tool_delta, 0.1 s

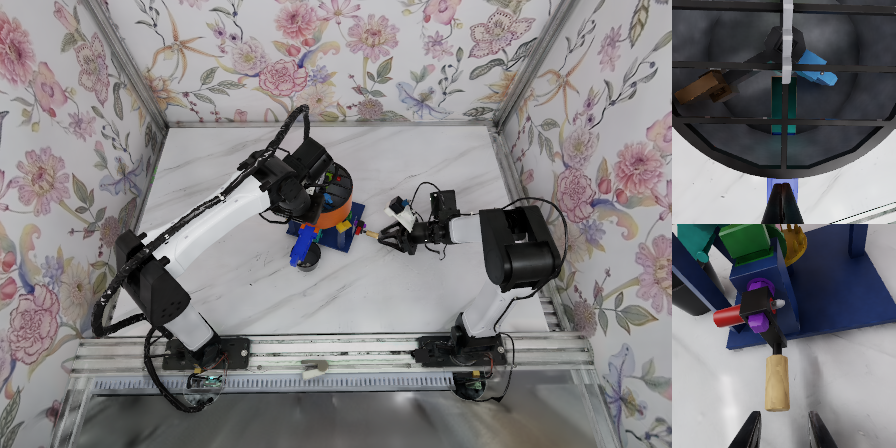R 136 867 461, -83 52 18, 36 27 89, 29. L -68 697 430, 11 95 30, 94 -1 -34, 0. Camera 903, 0 87 50, 100 0 0

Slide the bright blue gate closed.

R510495486504502496501 L498502498501499500500
